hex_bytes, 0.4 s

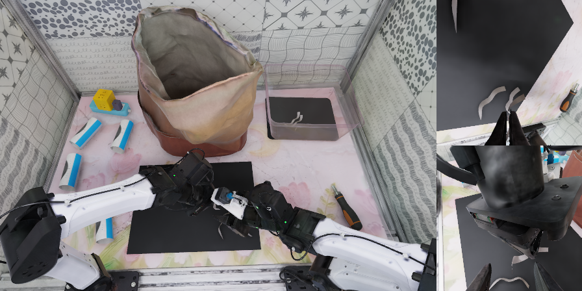R -12 717 256, -79 52 34, 37 -5 93, 43. L -39 755 296, 46 87 17, 73 -48 48, 3. Camera 850, -2 84 54, 100 3 0

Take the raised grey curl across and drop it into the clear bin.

8008008008008008007FF7FF80B8037FA809800FDA
